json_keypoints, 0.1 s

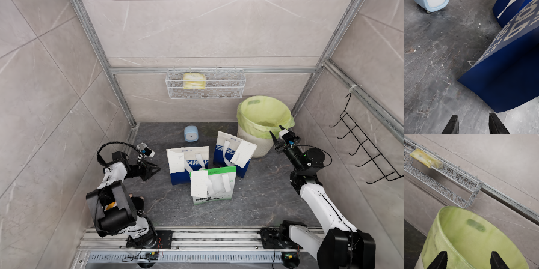R 364 -262 345, 90 39 18, 26 -83 50, 44. L 303 307 123, 46 -67 -58, -68 -69 26, 31. Camera -122 62 887, 65 1 -76, 0 -100 -1
{"right": {"points": [256.3, -309.6, 322.9, 356.2, -236.0, 328.7, 372.8, -288.9, 360.6]}, "left": {"points": [247.5, 387.8, 192.8, 285.3, 290.0, 129.3, 319.8, 325.0, 116.2]}}

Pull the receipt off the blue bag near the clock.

{"right": {"points": [291.2, -316.0, 381.0, 377.0, -227.2, 372.0, 402.4, -269.1, 408.8]}, "left": {"points": [220.9, 373.0, 208.0, 234.1, 254.9, 178.1, 275.2, 275.5, 157.3]}}
